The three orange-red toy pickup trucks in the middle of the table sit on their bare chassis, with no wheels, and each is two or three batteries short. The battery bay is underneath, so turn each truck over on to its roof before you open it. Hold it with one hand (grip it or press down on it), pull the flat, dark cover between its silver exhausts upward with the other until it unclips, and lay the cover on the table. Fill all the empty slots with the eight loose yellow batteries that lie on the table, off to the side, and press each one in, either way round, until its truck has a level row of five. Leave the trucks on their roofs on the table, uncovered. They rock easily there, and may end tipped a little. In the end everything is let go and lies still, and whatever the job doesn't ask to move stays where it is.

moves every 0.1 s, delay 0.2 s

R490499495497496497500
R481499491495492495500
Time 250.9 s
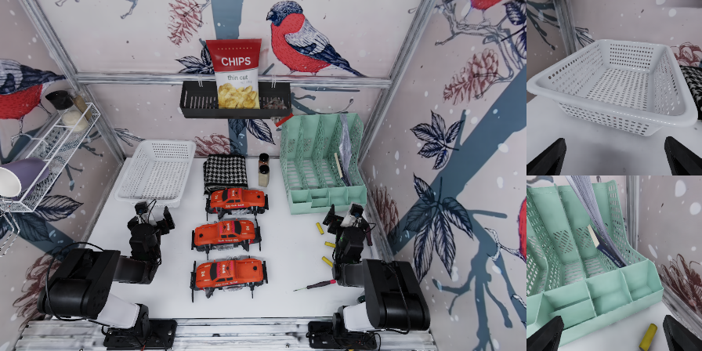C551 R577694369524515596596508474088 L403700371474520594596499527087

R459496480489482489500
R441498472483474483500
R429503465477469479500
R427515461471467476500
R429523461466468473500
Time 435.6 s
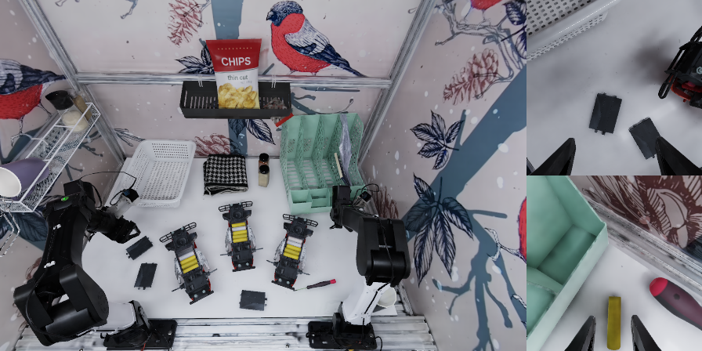C551 R594720376554574539559499420030 L395692347522592532586498449070

R502499499
hold
R500501498
R499502498
R499501499
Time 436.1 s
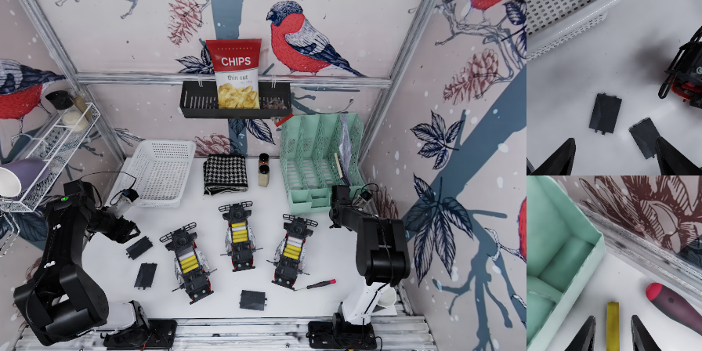C551 R595719376557572539558499418030 L395692347522592532586498449070

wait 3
R499506500
R498511501
R498517501
R498521501
R498517501
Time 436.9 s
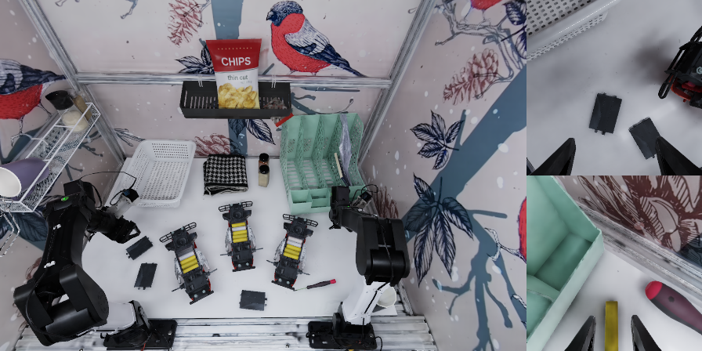C551 R595721376557572539558498418030 L395692347522592532586498449070

R499512503
R499505504
R499502504
R499501503
R500501502
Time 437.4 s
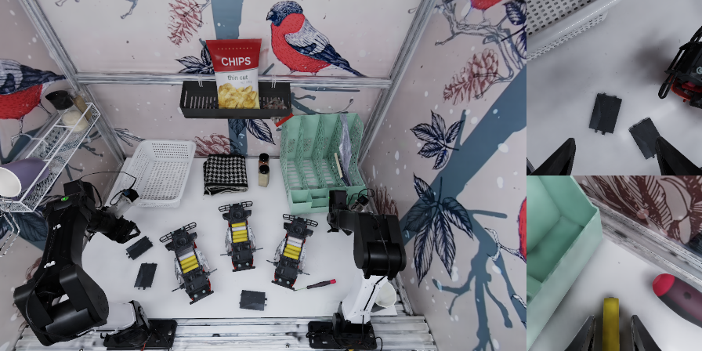C551 R594726376557573538558498419030 L395692347522592532586498449070

R500502501
hold
hold
hold
hold
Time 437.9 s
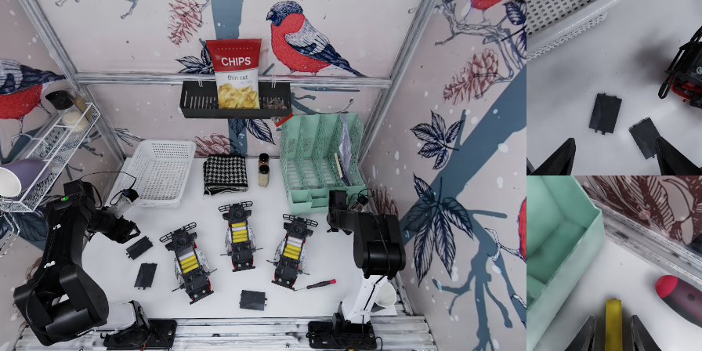C551 R594727376557572539558498419030 L395692347522592532586498449070

hold
R500500499500501501478
R500501499500501501478
R500500499500500501489
hold
R499489499
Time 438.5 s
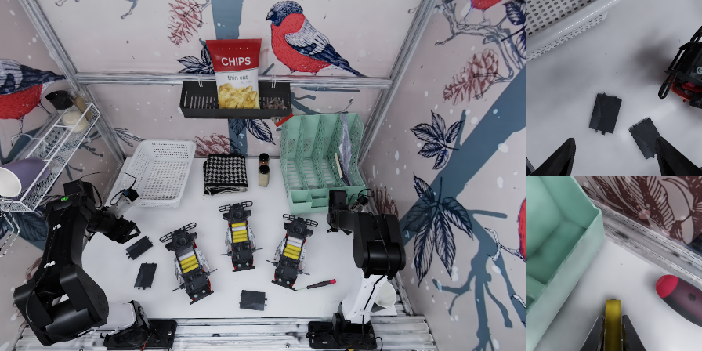C551 R594727376557572539558499418014 L395692347522592532586498449070

R499478499
R487455490496491501504
R476433484494482502500
R460419476493470503500
R449423468490461504500
R441438460486455504500
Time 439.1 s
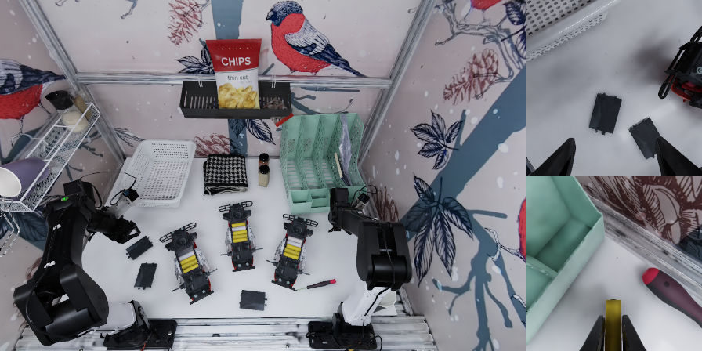C551 R589712372550575543567498425014 L395692347522592532586498449070

R437450455482451503500
R430457456483450502500
R426458458485449502500
R419467462487449502500
R417476465488450501500
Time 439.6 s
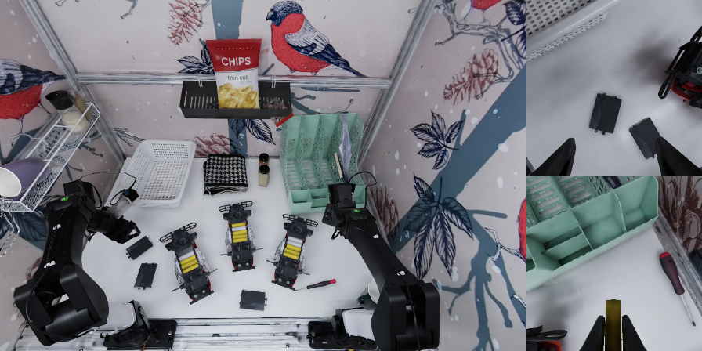C551 R567692359522582552594495467014 L395692347522592532586498449070

R414485469491450502500
R414488472493451503500
R413492477495452504500
R411492480497451504500
R410492482499451506500
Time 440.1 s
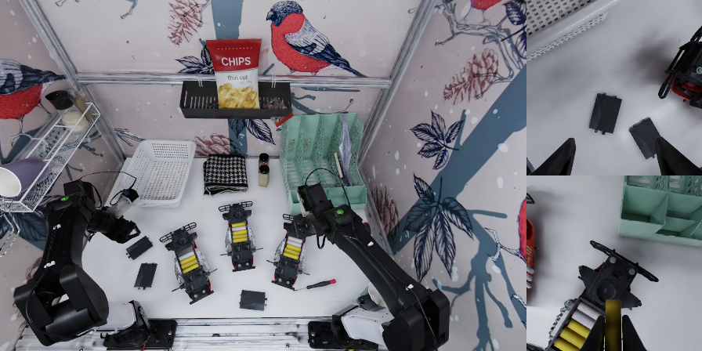C551 R529687346486590542593497536014 L395692347522592532586498449070

R409491484500451508500
R407489486502451511500
R405487487503450513500
R403486486504450515500
R403485485505449516500
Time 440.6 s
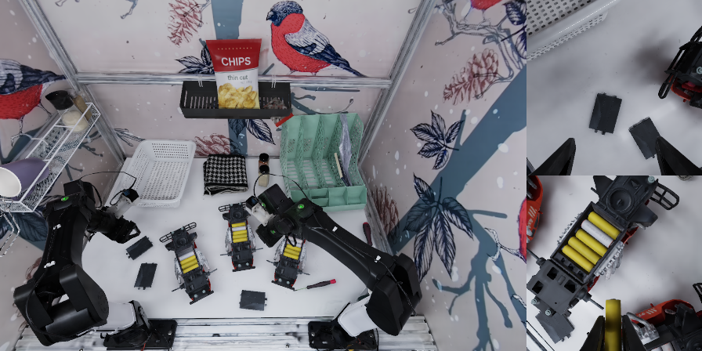C551 R496690339464591520557505582014 L395692347522592532586498449070

R403486483505449518500
R404486481505449519500
R407489480504450521500
R410493479503450522500
R429503478502455520500
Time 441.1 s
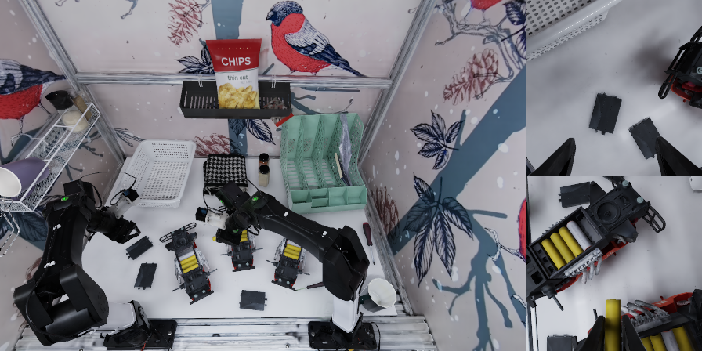C551 R463692336447585498507507599014 L395692347522592532586498449070

R447511478501460517500
R474512480500470513500
R488506485500477512500
R496496488500484509500
R498496491499489506500
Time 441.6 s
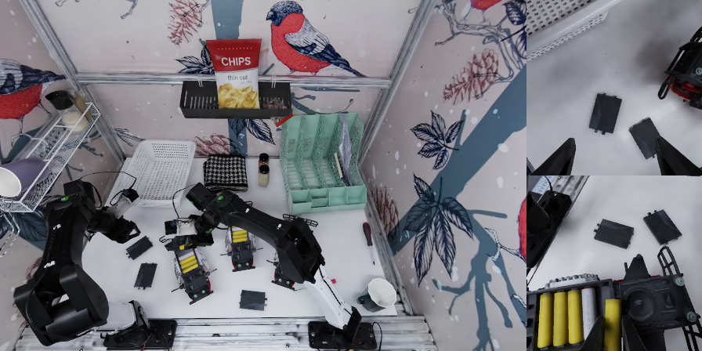C551 R440699332440575473460501592014 L395692347522592532586498449070

R499497493498493504500
R499495494497495504500
R499494495497496503500
R499494495497496503500
R500495496498497503500
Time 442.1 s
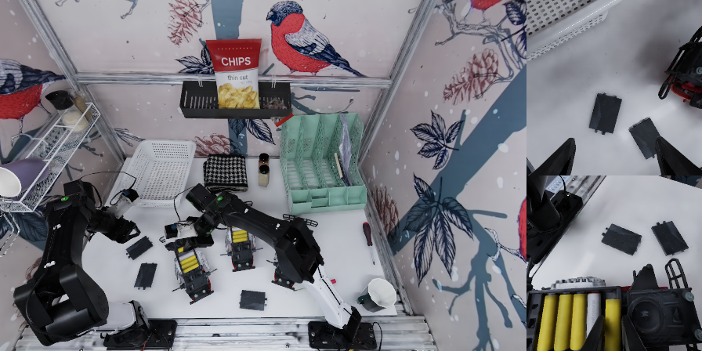C551 R439700331439573470455499589014 L395692347522592532586498449070

R499494498499498502500
R499495499
R499496500
R500498501
hold
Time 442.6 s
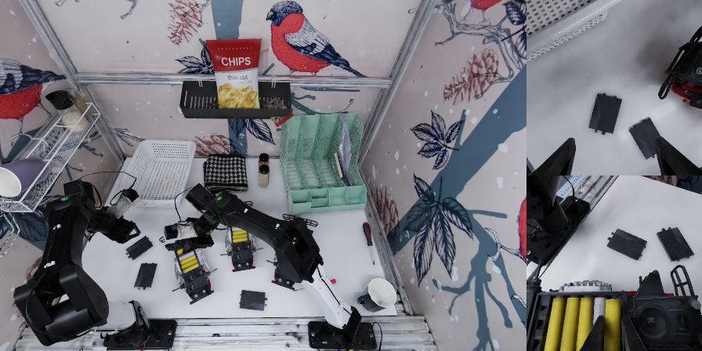C551 R439699329439571466451500587014 L395692347522592532586498449070

hold
R500502500
R499505499500499500500
R499505499500499500514
R499505500500499500508
R499501500
R500498501
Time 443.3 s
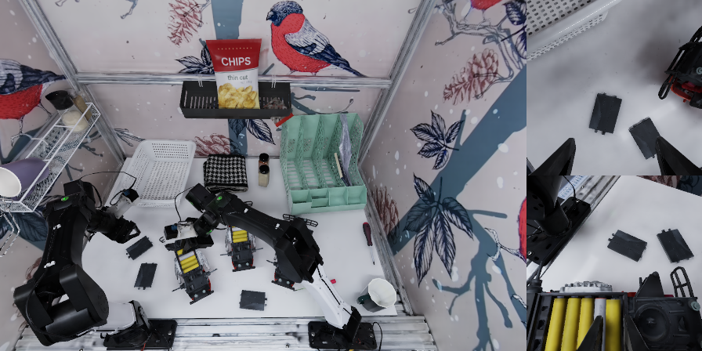C551 R439698329439571465451500587024 L395692347522592532586498449070

R500497500504500493495
R500498499507500487495
R502503500506501487487
R506512495503501488490
R510520494501501489500
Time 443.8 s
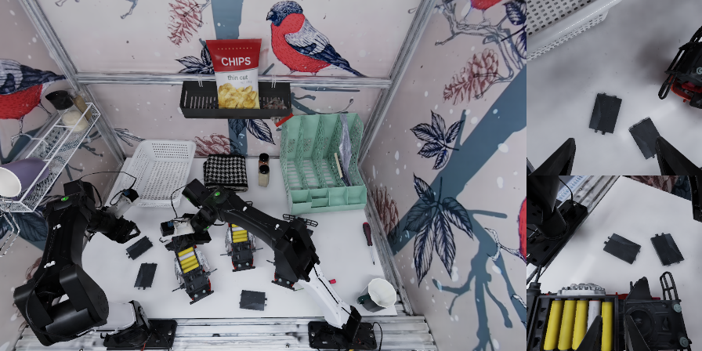C551 R436693331440574469451496587011 L395692347522592532586498449070

R508520498501501492500
R505519499501501494500
R505520499501501494500
R505525499501501494500
R505529499501501494500
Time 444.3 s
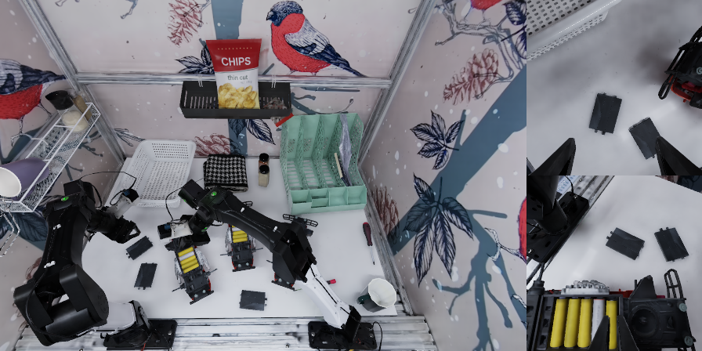C551 R438696329444577469451500587005 L395692347522592532586498449070

R509536498500501491500
R511538498500501488500
R512535499501501488500
R513538498500501487500
R512538499501502487500
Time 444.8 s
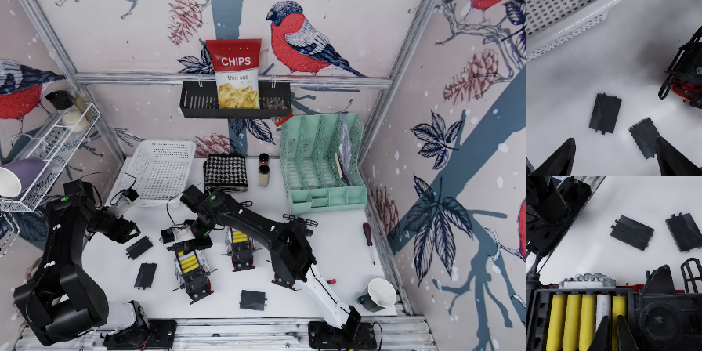C551 R440701328448579467451503587005 L395692347522592532586498449070

R512537499501502487500
R512537499500502487500
R512537498500501488500
R512537498500501488500
R512537498500501488500
R512537499500502487500
R512536498500501488500
R509521499501501491500
R506506499502501495500
R503498500503501499500
R500490500503500502500
R500480501504500502500
R501471501504500501500
R516464502504501502500
R531462502503500502500
R553465502503507498525
R563455506505514498525
R568447510507521497534
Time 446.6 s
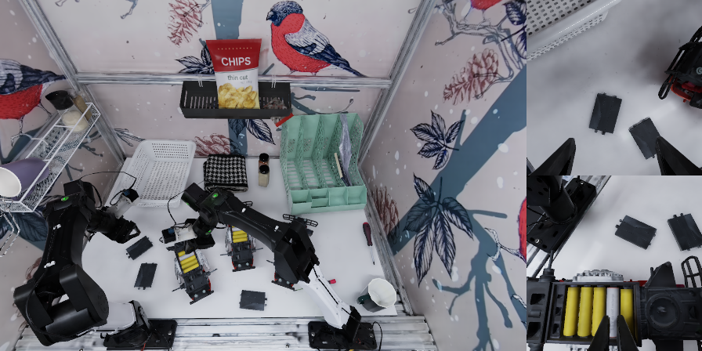C551 R447698327451580467451506587016 L395692347522592532586498449070

R564445512509525497521
R558454511508526496511
R555466509506526494500
R543478508504521494500
R533485507503517495500
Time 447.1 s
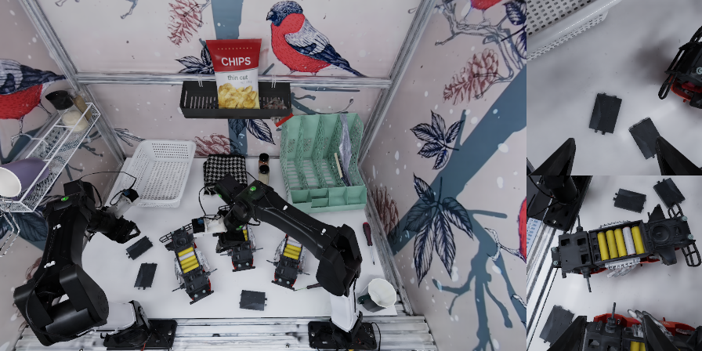C551 R471682329450585485474502597049 L395692347522592532586498449070

R521490505502511497500
R514491503502508499500
R509489502503505500500
R507488502503504501500
R507487502503504502500
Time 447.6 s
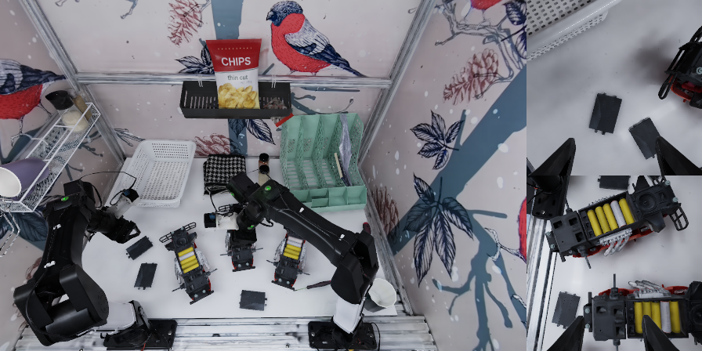C551 R478682330454588490485504599049 L395692347522592532586498449070

R506486501503504502500
R505488501503503502500
R503491501502502502500
R501498502
R500502502
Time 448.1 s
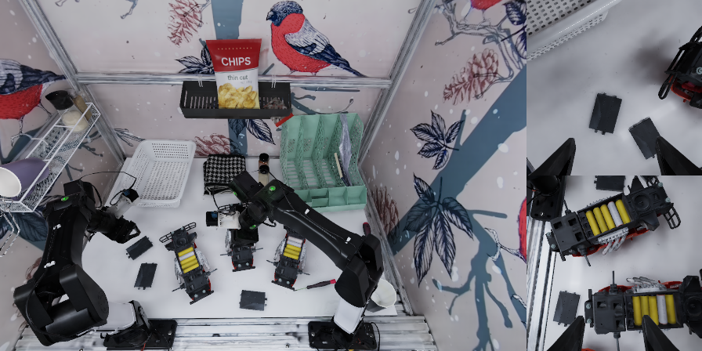C551 R479678330453588493488501599049 L395692347522592532586498449070

R499503501
R499502501
R498502501
R498501501
R498501501
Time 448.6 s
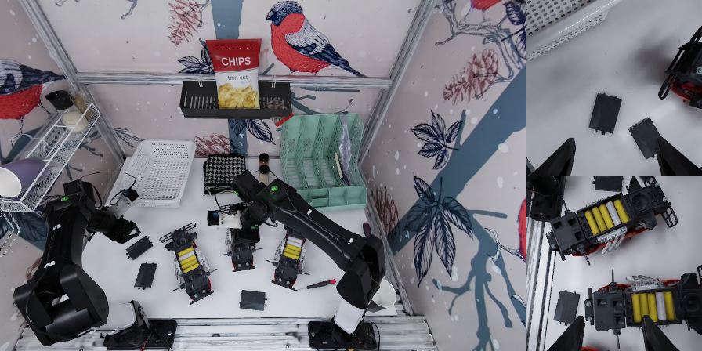C551 R480678330453588494489501599049 L395692347522592532586498449070

R498501501
hold
hold
hold
hold
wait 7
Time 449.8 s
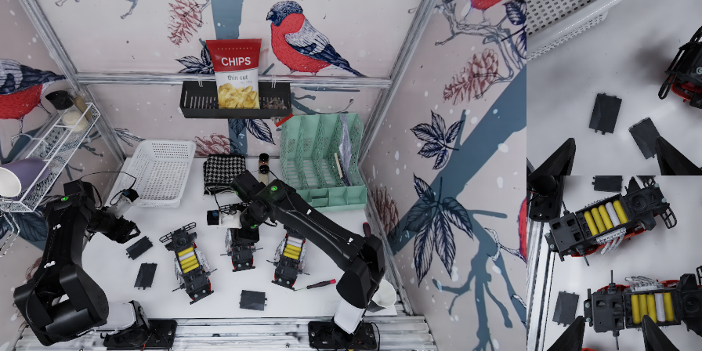C551 R480678330453588494489501599049 L395692347522592532586498449070

hold
hold
hold
hold
hold
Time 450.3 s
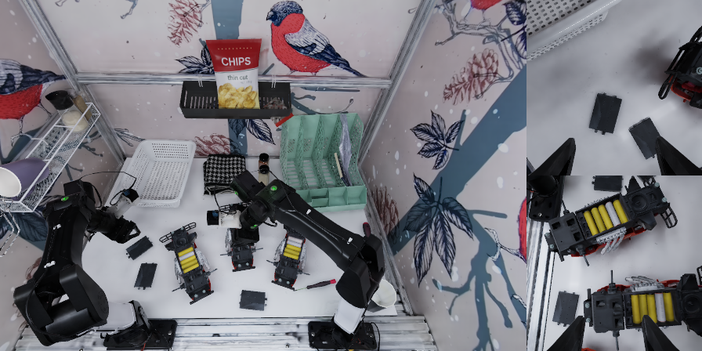C551 R480678330453588494489501599049 L395692347522592532586498449070

done
